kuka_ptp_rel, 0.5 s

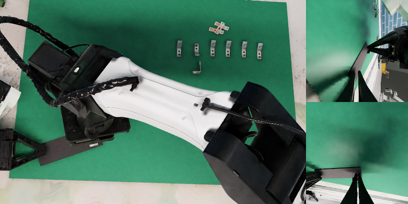R joints 55 123 93 -60 -3 43, 224 30 23, -6 3 -100, 20 -98 -4, 1. L joints -9 88 19 3 55 -15, 198 132 19, 9 -85 -52, -19 -53 83, 6. Camera 1 -3 854, 32 -8 -94, -4 -100 7

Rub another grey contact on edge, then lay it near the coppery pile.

R: PTP_REL {A1 5.33, A2 6.82, A3 11.40, A4 -4.36, A5 0.18, A6 5.56}
R: GRIP(0.0)
L: PTP_REL {A1 -0.11, A2 0.09, A3 0.06, A4 0.16, A5 -0.03, A6 -0.16}
L: GRIP(7.2)
